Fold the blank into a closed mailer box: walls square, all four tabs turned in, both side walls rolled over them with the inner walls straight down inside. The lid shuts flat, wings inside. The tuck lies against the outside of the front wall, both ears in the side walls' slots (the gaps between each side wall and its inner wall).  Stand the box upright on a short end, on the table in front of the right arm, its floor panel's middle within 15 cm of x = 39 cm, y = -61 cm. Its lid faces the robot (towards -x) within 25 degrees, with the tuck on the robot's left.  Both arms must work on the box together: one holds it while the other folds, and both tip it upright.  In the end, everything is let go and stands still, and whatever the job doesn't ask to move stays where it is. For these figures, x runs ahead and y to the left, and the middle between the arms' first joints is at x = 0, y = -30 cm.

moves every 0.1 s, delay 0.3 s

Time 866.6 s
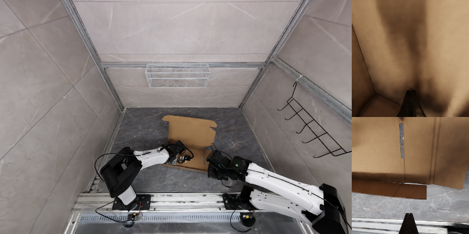C549 R552680299484598514597519483000 L495695333502593538486537408000

R499498501 L497522488494502500500
R499498501 L496522486493503501500
L494522484492503502500
L493522483492503502500
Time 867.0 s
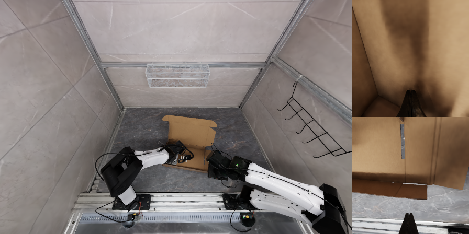C549 R552680300483598514597519483000 L496695334504591540487540409000

L493522483492502502500
L493522483492502502500
L492522483492503502500
L492522482491503503500
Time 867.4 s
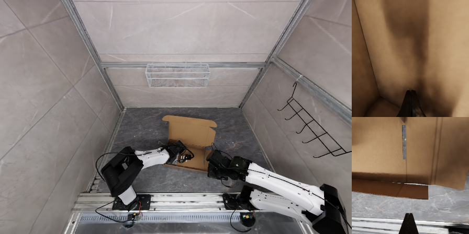C549 R552680300483597515597520483000 L497695335505591541487541410000

L492522482491503503500
R502515498 L492522482491502503500
R503530496500501499500 L492522482491502503500
R505543494 L492522482491503503500
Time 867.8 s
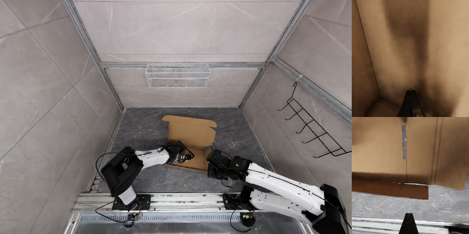C549 R552680300483597515597520483000 L497695335505591542488542410000

R506536502 L492522482491503503500
R503520514 L492522482491503503500
R500508523 L492522482491503503500
R502505524 L492522482491503503500
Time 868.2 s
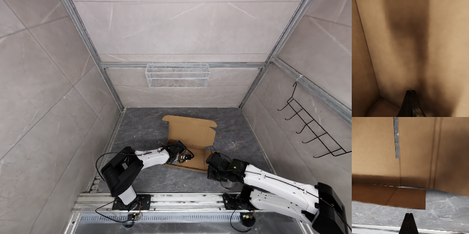C549 R553687299484598514597518483000 L497695335505591542488542410000

R499503521 L492522482491502503500
R495501519 L492522482491502503500
R492501518 L492522482491502503500
R492501517 L492522482491503503500
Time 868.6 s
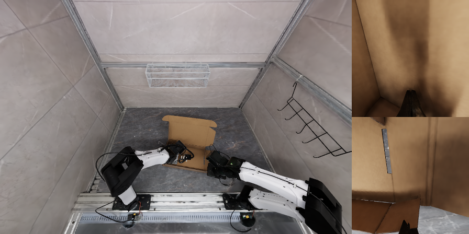C549 R555691304485598514596518480000 L497695335505591542488542410000

R492502514 L492522482491503503500
R490501512 L492522482491503503500
R489502511 L492522482491503503500
R489502510 L492522482491502503500
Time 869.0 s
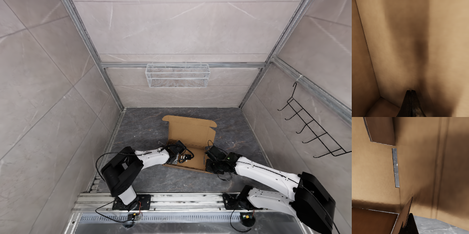C549 R553690310484598515597518482000 L497695335505591542488542410000

R493502507 L492522482491502503500
R496502503 L492522482491503503500
R499503501 L492522482491503503500
R499503500 L492522482491503503500
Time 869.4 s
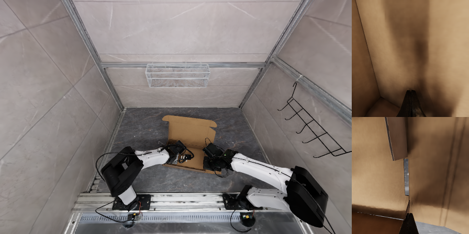C549 R550690314484598515597519482000 L497695335505591542488542410000

R513498497 L492522482491502503500
R526492493 L492522482491502503500
R531490491 L492522482491503503500
R537489484498499506514 L492522482491503503500
